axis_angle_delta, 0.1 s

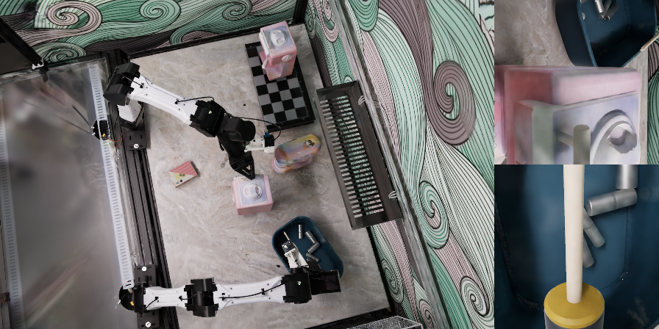R 528 -289 129, 26 14 -96, 88 37 29, 25. L 388 27 206, 37 -66 -66, 3 -70 71, 28. Camera 343 -236 1417, 3 23 -97, 99 -13 0

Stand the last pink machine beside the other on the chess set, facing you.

right position: 0.5 0.1 0.4; rotation: 0.20 -0.45 0.87 2.9; gripper: 0.0
left position: 0.0 0.0 0.0; rotation: -0.66 -0.68 -0.33 0.1; gripper: 2.7
